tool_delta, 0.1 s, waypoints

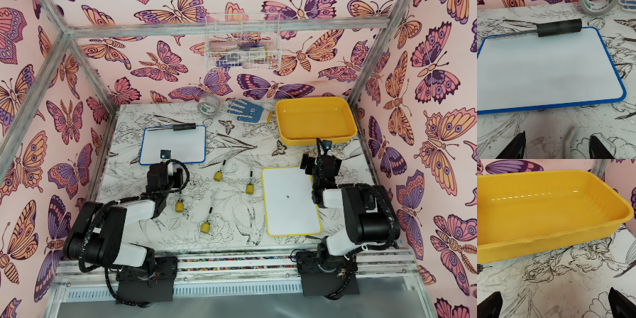R 310 885 536, 22 41 88, 97 -5 -22, 93. L -265 902 496, 3 53 85, 100 4 -6, 57. Camera 974, -1 86 51, 100 1 0

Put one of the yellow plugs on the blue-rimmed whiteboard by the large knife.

L503566487489490506499
